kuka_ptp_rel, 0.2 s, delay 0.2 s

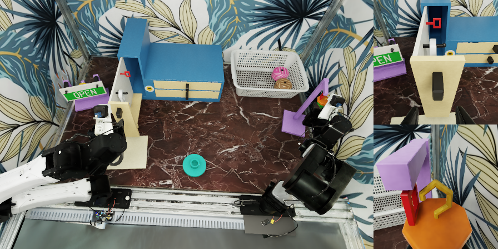R joints -40 73 25 42 -25 -3, 337 -492 191, 96 -25 -13, -26 -97 1, 26. L joints -68 29 41 -56 -62 -41, 189 243 244, 94 2 -34, 2 -100 1, 37. Camera -173 6 848, 52 0 -86, 4 -100 2

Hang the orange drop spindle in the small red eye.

R: PTP_REL {A1 -3.87, A2 -5.86, A3 -2.23, A4 -4.78, A5 -5.18, A6 -0.25}
R: GRIP(0.0)
L: GRIP(37.0)
